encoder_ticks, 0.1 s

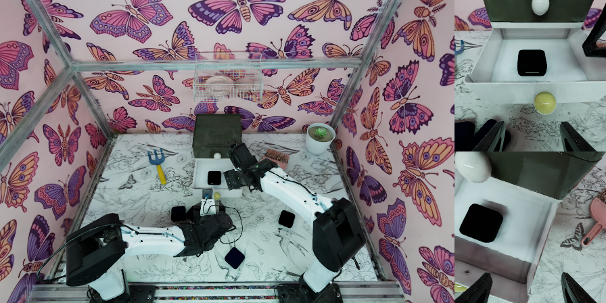R joints 35 96 77 -39 10 13, 366 -85 166, 52 16 -84, 32 -95 2, 74. L joints -65 97 46 7 -53 -38, 281 20 119, 90 -5 -42, -5 -100 1, 57. Camera -119 -44 907, 64 0 -77, -1 -100 -1
2447,3135,2922,1602,2166,2192,74,1311,3151,2569,2123,1440,1610,57

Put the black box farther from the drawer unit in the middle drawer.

2327,3025,2838,1505,1987,1890,76,1295,3186,2630,2075,1418,1592,57
